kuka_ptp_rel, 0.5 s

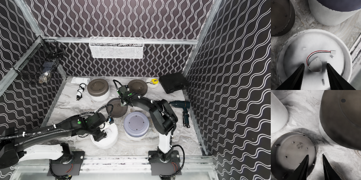R joints 39 106 73 -30 16 27, 373 -60 85, 53 7 -85, 14 -99 0, 34. L joints -60 67 43 -44 0 -1, 126 84 91, 18 -31 -93, -86 -51 1, 55. Camera -153 -94 885, 62 -3 -78, -1 -100 3

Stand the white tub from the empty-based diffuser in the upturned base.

R: PTP_REL {A1 -0.02, A2 -0.01, A3 0.21, A4 -0.18, A5 -0.01, A6 -0.01}
R: GRIP(33.7)
L: GRIP(55.9)
